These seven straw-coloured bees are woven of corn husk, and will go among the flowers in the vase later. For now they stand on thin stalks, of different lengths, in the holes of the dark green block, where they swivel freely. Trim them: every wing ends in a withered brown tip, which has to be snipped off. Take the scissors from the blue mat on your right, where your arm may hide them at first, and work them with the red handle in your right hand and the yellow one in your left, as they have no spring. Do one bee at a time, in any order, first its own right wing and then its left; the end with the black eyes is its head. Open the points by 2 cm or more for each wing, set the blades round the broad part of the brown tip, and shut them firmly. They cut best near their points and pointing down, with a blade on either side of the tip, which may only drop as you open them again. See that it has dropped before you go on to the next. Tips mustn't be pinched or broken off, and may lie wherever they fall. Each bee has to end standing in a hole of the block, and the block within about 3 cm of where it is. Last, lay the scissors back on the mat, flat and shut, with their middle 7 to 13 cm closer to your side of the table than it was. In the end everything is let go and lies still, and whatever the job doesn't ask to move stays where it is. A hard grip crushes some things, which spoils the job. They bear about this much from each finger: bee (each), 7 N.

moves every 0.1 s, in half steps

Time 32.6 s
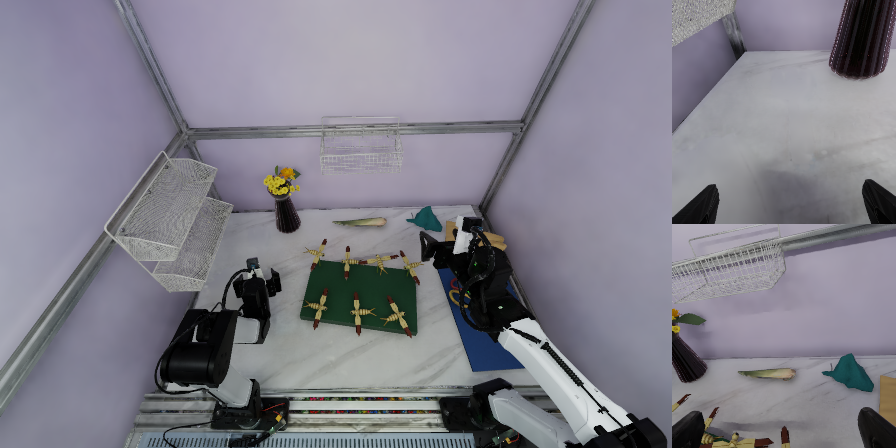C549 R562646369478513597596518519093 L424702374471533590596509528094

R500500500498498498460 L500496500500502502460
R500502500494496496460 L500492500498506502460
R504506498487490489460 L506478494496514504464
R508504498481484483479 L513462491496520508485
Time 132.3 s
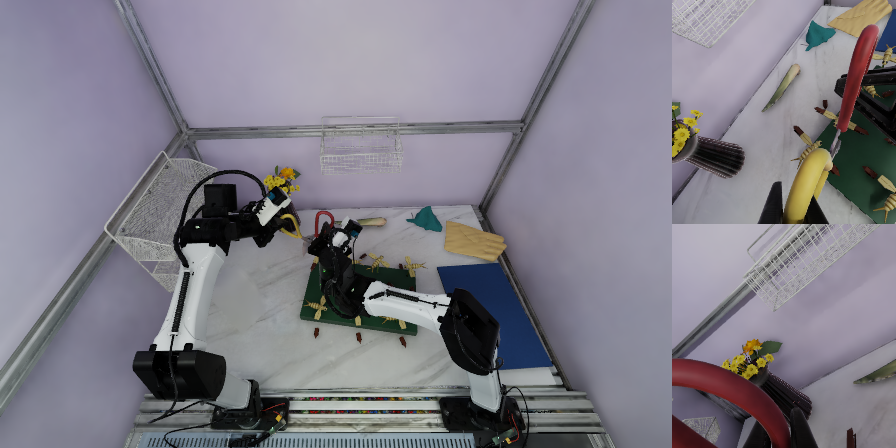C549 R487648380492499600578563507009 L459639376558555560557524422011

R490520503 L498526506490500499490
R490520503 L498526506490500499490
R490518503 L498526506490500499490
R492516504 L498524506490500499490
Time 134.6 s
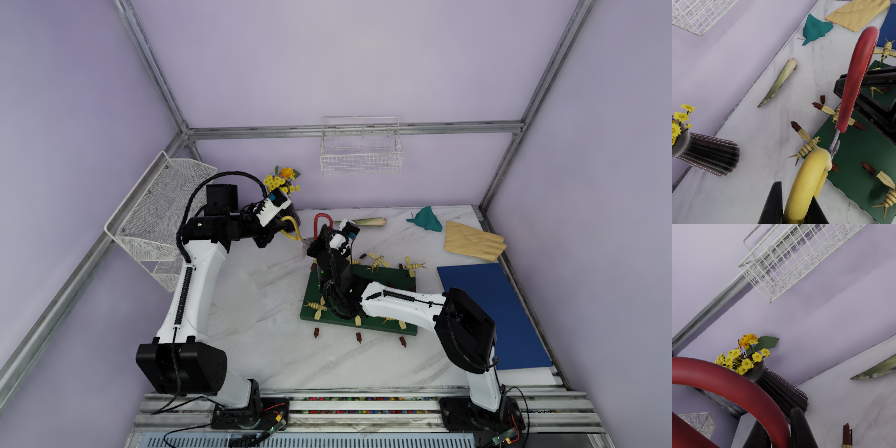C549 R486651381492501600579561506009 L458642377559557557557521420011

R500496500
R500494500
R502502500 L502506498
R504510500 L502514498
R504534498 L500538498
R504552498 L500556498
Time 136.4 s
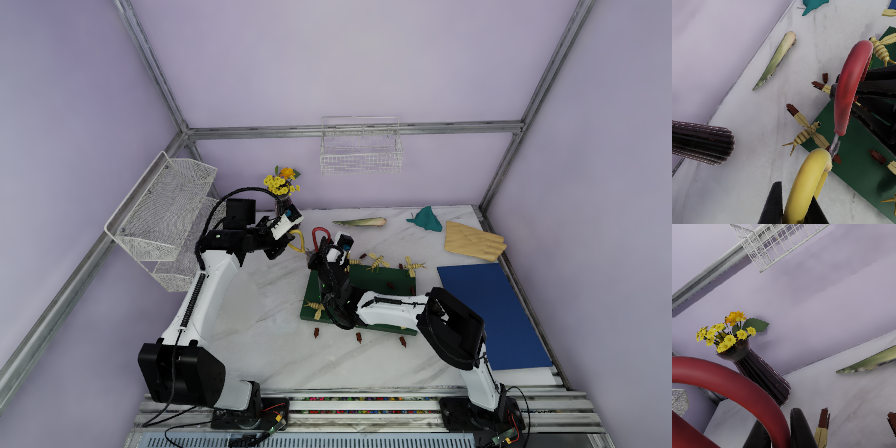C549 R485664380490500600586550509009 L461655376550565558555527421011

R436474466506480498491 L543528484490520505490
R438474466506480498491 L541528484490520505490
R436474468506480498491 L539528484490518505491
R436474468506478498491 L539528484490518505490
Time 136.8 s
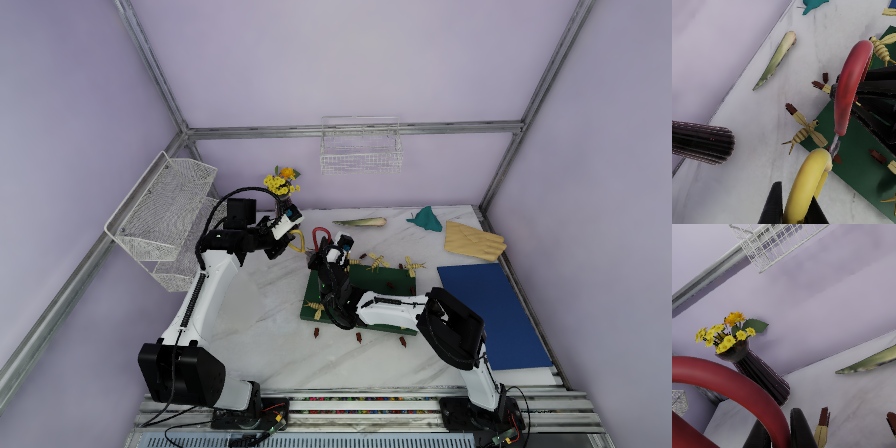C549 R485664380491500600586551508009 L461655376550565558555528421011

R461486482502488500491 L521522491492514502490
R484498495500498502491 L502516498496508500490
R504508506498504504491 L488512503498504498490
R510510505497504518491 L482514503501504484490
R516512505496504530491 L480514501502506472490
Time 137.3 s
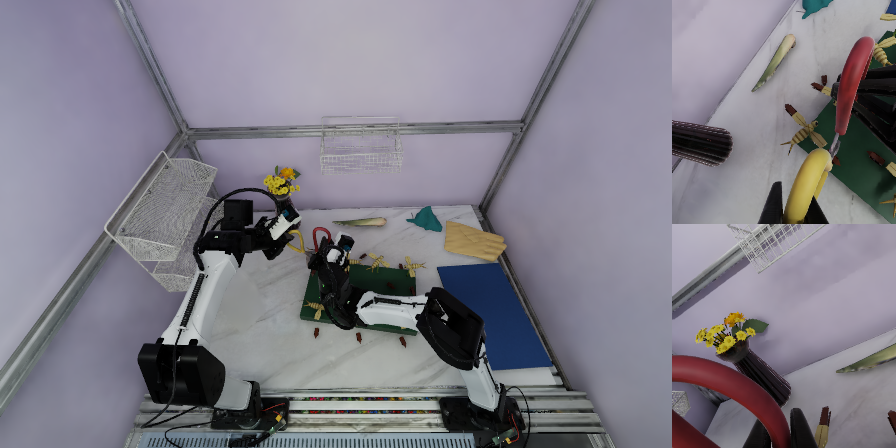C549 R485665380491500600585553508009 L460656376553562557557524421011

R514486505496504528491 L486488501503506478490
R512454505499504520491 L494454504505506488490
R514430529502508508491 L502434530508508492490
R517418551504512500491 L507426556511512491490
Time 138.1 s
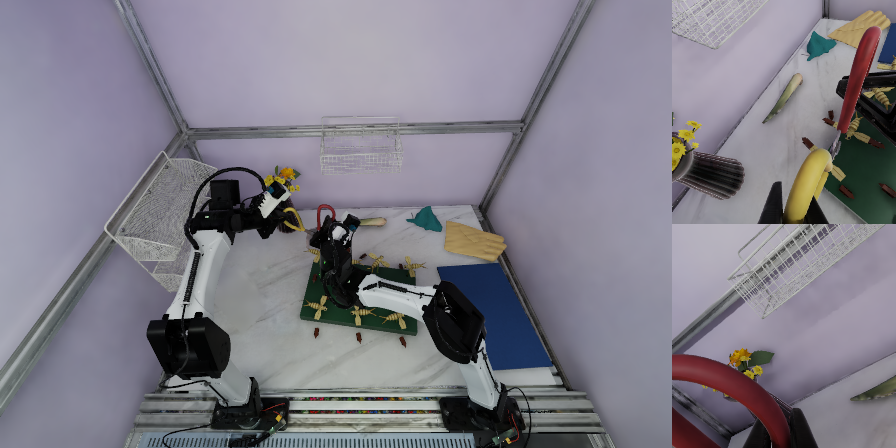C549 R489652390497496600580559505009 L459644387565550557556519419011

R500504542499506490491 L503514546502508502491
R502500536500506492491 L504508540504508502490
R500498532500504492491 L502504534504506502490
R501500522498504494491 L501506524504504504490
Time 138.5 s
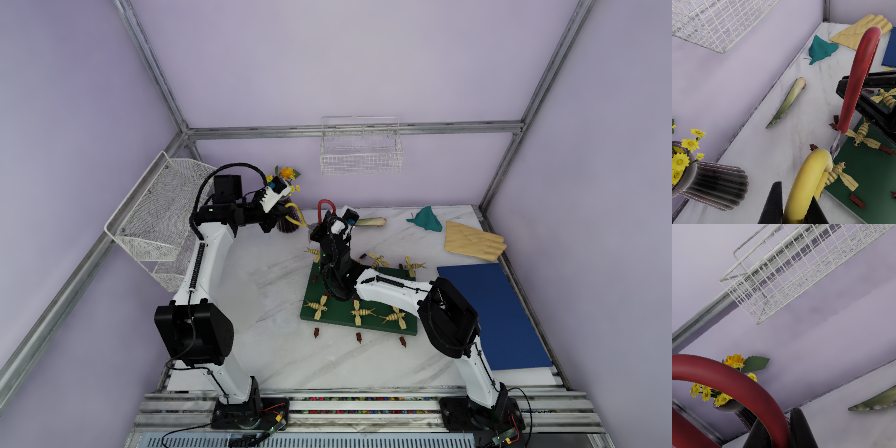C549 R489652395498495600582557504009 L459645393567549556555518418011

R499500522498504494491 L501506522502504504490
R499502522498504494491 L501508524502504504490
R501502524498504494491 L502506528502506504490
R501504524498504494492 L503510526502506504490
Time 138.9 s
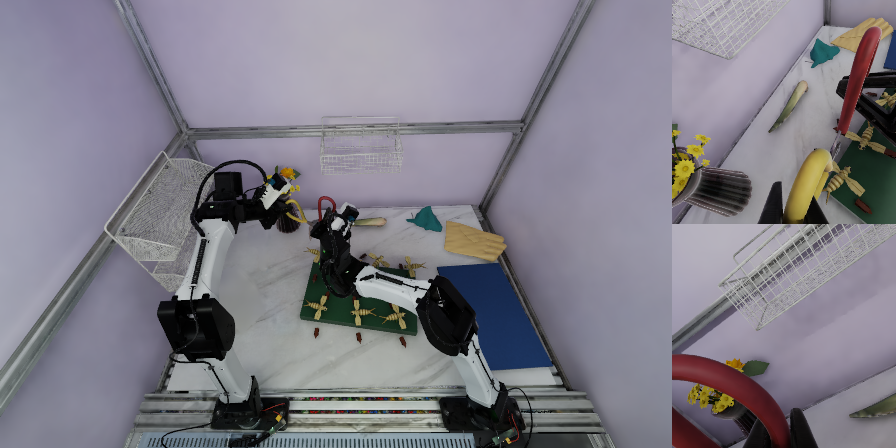C549 R489650398500494600582557504009 L459644395568548556554519418011

R499506520498502494491 L501512522502504504490
R497508516496502494491 L499512516502504506490
R497508512496502494491 L499512512502504506490
R497508510496502494491 L499512510502502506490
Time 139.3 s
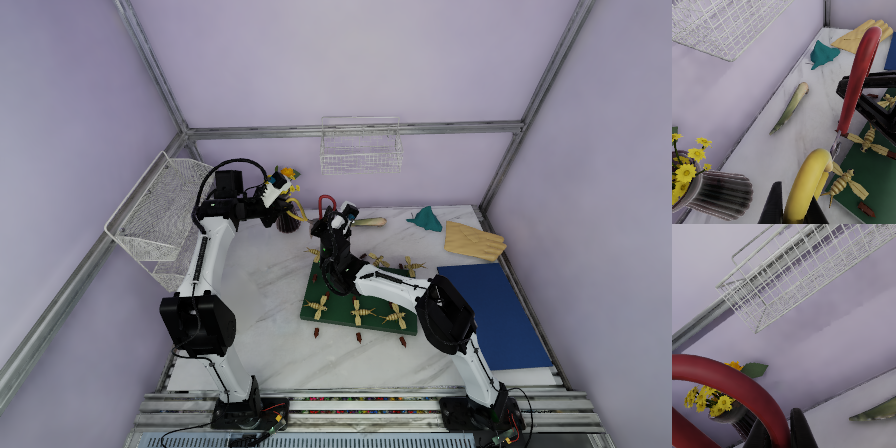C549 R490650399500494600582556503009 L460644397569547555554518418011

R497508510496502494491 L499512510502502506490
R497508510496502494491 L499512510502502506490
R498508508 L500510508502502506490
R500506506 L502508504502502506490
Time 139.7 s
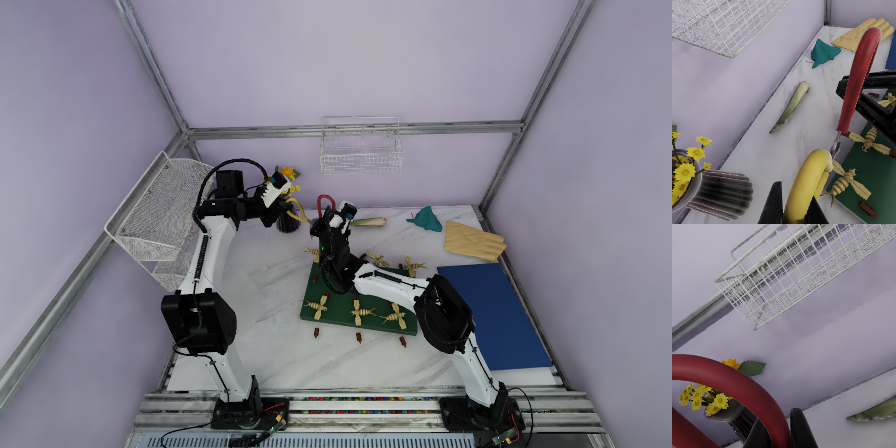C549 R489651400500495600584554503009 L459646398568548555554518418011

L502504502504502506490
L502500500504502504490
hold
R504498500
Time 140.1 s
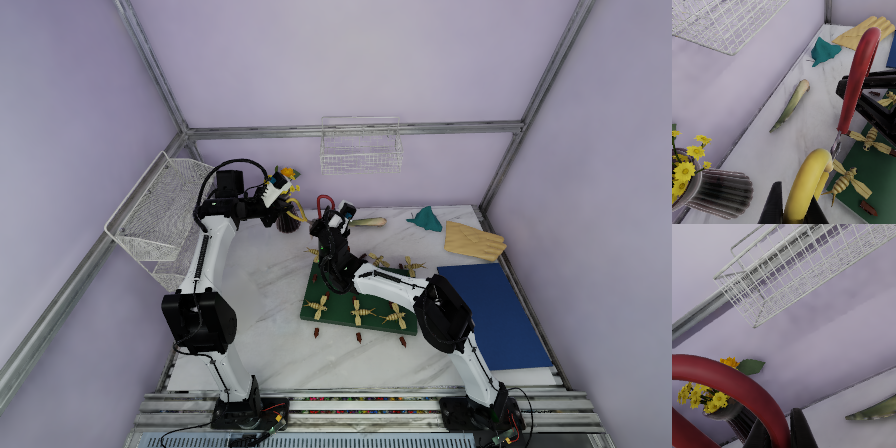C549 R489652400500496600584554502009 L459646398568548555554518418011

R504498500
R504498500
R504498500
R504498500
R504496500
R504496500
R504496500
R504498500
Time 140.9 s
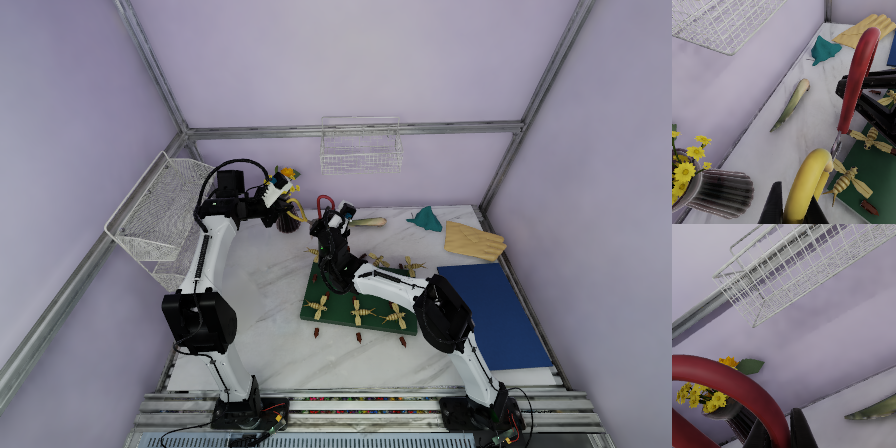C549 R489652400500496600584553502009 L459646398568549555553519417011

R504496500
R502496500
R502496500
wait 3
R506502504 L504504504
R512510509 L508508508
R519526517 L515526517
R527540524 L523540523
R525548523 L523548525
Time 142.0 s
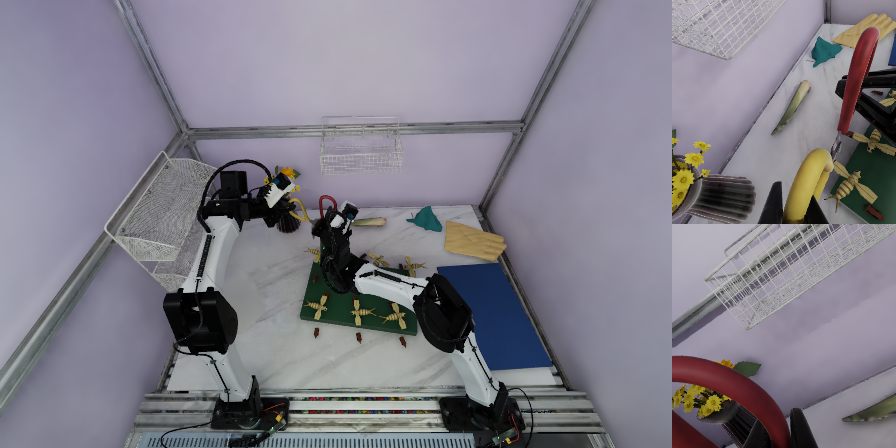C549 R491654401502496600584554501009 L462647399568548555552520417011

R515552519 L517554521
R509548515 L509550517
R509544511 L505544510
R510538509 L506538508
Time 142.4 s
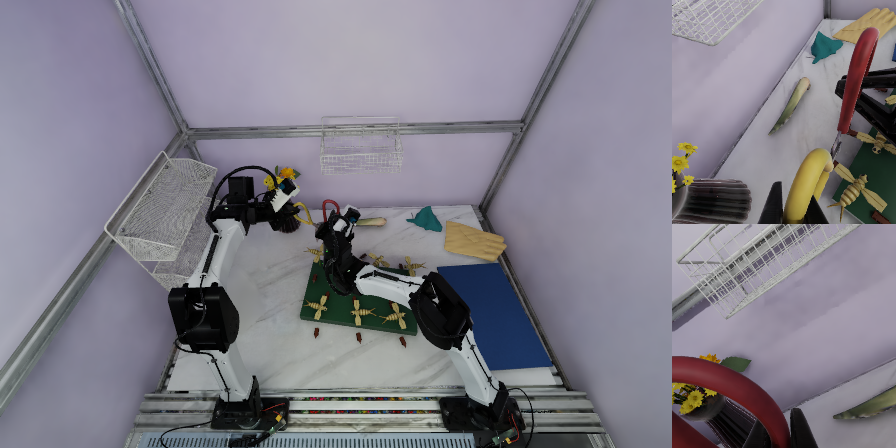C549 R493659403502496600585553500009 L463653401569548555552520417011

R510532509 L504534506
R508530508 L502530506
R506530508502496500492 L504530506498498504490
R504530506502496496492 L506530504498498506490
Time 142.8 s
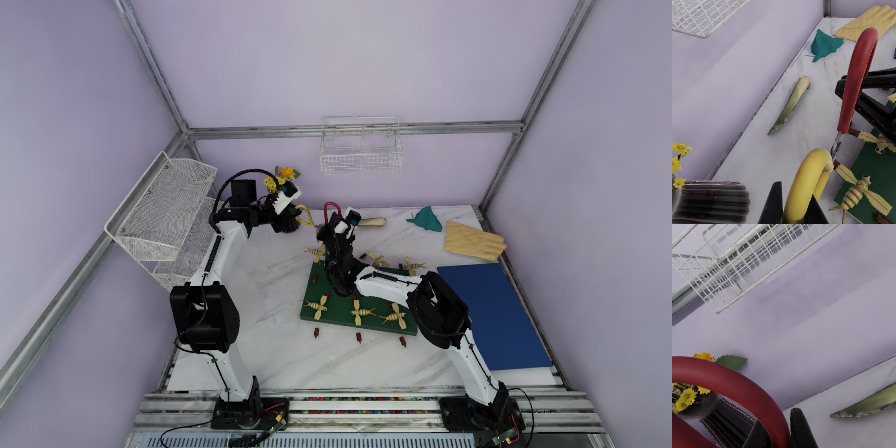C549 R493662403502496600584554500009 L464656402568548555552521417011

R502528506502496494492 L504528504498498508490
R502526504500496494491 L504528502496498506490
R500522504500496494492 L500526502496498504490
R502520504498496494492 L500524502494498502490
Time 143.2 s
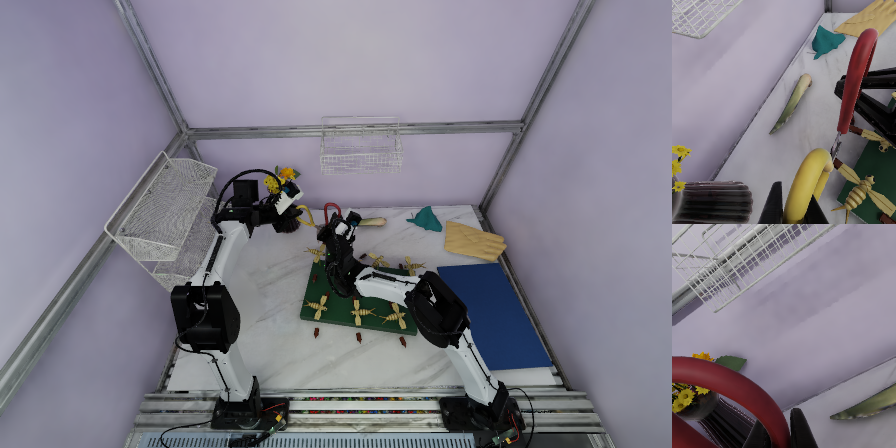C549 R493663403502495600585553501009 L465656402567549555551523417011

R502520504498496494492 L500524500494498502490
R502520504498496494492 L500524500494498502490
R500518502498496494491 L498524500494498500490
R498514502500496496492 L496518502494498500490
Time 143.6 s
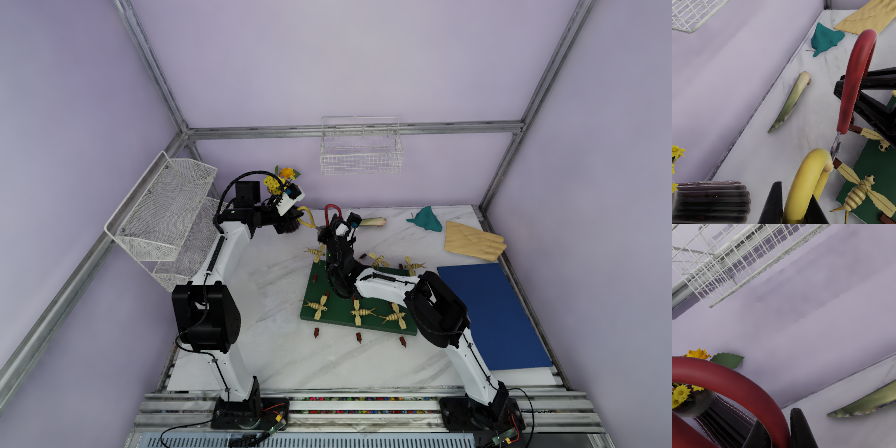C549 R494665403502495600585552501009 L465658402567550555551523417011

R498506502 L494510502
L494504502
L494502500
R498496500 L494500500
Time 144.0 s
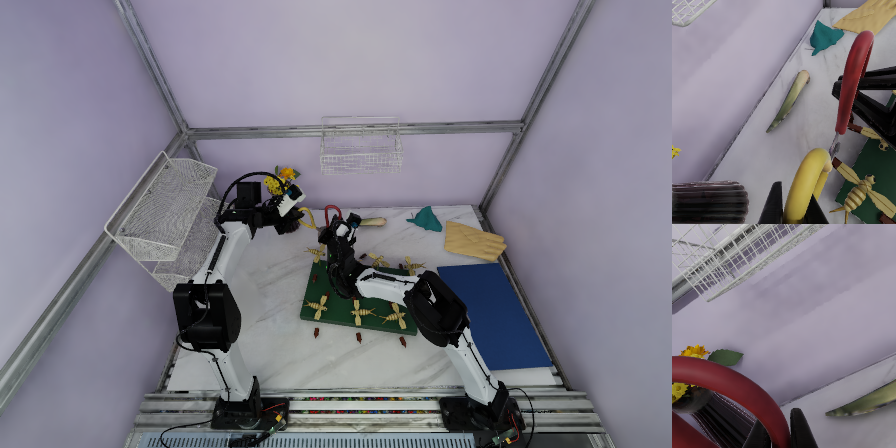C549 R494666404501496600586551502009 L466659402567550554550523417011

L494500498
L496500498
hold
hold
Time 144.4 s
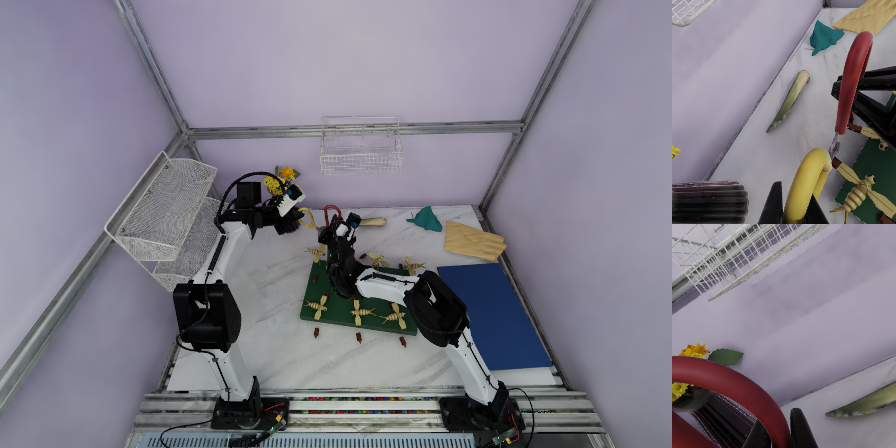C549 R493666404500495600586551502009 L466659402567550554550522417011

hold
R496496498500502500492 L496496498498498502490
R492494498500502496492 L494492498500498504490
R488490497501502488492 L502488496499498514490
R484486497499504478492 L508484496499496522490
R467482490501496476491 L522492493499500520490
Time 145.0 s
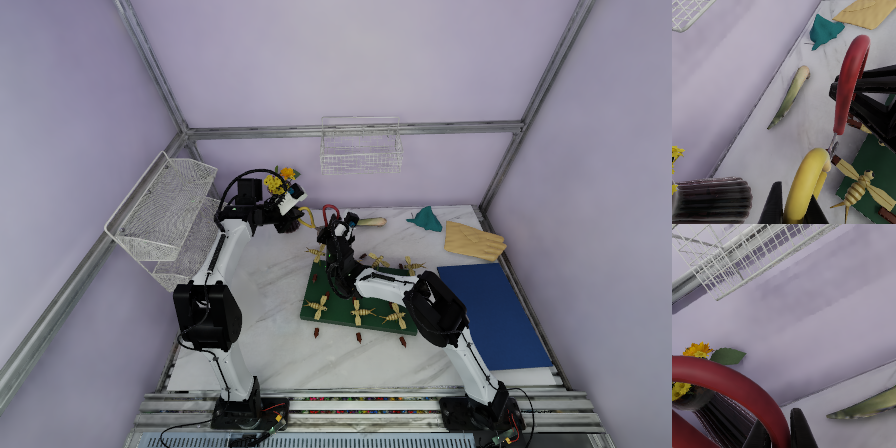C549 R492664404499494600588547503009 L466657401564554554549526417011

R451482479501490478492 L535504488495504516490
R436484468503484484492 L545518481491510510490
R420476459503478488491 L555522477490514505491
R422478461503478488491 L553524477490514503491
